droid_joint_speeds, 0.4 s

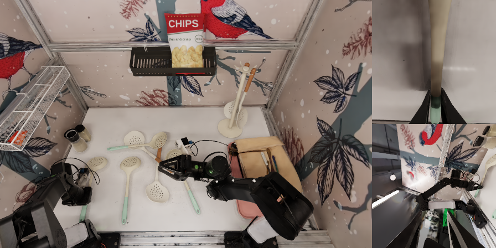R joints 42 86 28 78 -48 96, 190 24 280, -2 97 24, 16 24 -96, 46. L joints 28 70 30 -44 3 25, 162 380 21, 10 1 -100, 5 -100 0, 16. Camera -113 -56 874, 64 0 -77, -1 -100 0

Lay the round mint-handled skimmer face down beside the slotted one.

[0.00, 0.00, 0.00, 0.00, 0.00, 0.00, 0.51, 0.00, 0.01, 0.00, 0.00, 0.00, -0.01, 0.56]
